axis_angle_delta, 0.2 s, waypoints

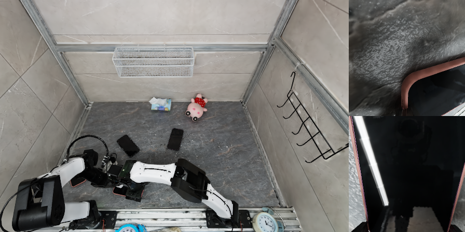R 121 111 26, 0 -1 -100, 98 -20 0, 71. L 149 249 19, -10 -47 -88, -17 -86 48, 3. Camera -117 -57 888, 64 -1 -77, -1 -100 0

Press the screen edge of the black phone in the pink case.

right position: 0.0 -0.3 -0.4; rotation: -0.98 0.18 0.01 1.1; gripper: 6.3
left position: -0.7 -0.1 -0.4; rotation: 0.38 0.92 0.03 2.5; gripper: 1.2
